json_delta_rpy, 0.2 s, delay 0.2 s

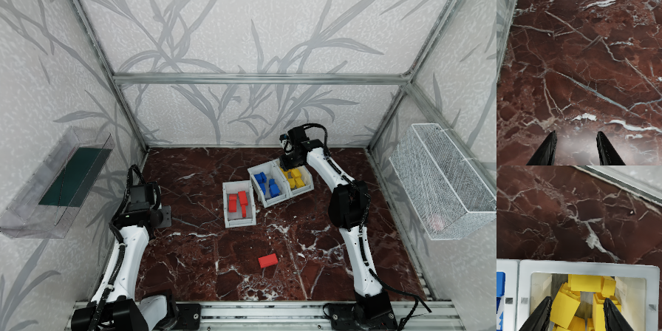R 573 -119 81, 44 18 -88, 39 -92 0, 51. L 283 358 143, 51 10 -86, 18 -98 -1, 39. Camera -106 58 904, 63 0 -78, 0 -100 0

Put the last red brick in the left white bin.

{"right": {"position": {"x": -44.3, "y": -36.2, "z": 7.3}, "rotation": {"roll": 1.0, "pitch": 0.7, "yaw": -4.7}, "grip": 0.98}, "left": {"position": {"x": -13.5, "y": -45.2, "z": -4.2}, "rotation": {"roll": -1.2, "pitch": -1.2, "yaw": -10.8}, "grip": 0.55}}
